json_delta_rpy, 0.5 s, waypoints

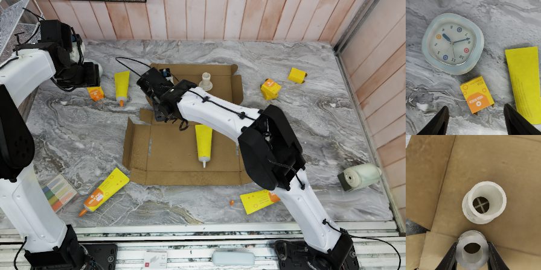R 430 84 29, 49 10 -86, 20 -98 0, 34. L 505 346 79, 45 5 -89, 9 -100 -1, 65. Camera -5 8 702, 45 -3 -89, -2 -100 3

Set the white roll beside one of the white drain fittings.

{"right": {"position": {"x": -2.3, "y": -2.4, "z": -8.8}, "rotation": {"roll": -1.0, "pitch": 0.7, "yaw": 0.1}, "grip": 0.31}, "left": {"position": {"x": 7.6, "y": -1.2, "z": 8.2}, "rotation": {"roll": -0.2, "pitch": -2.2, "yaw": -0.6}, "grip": 0.71}}
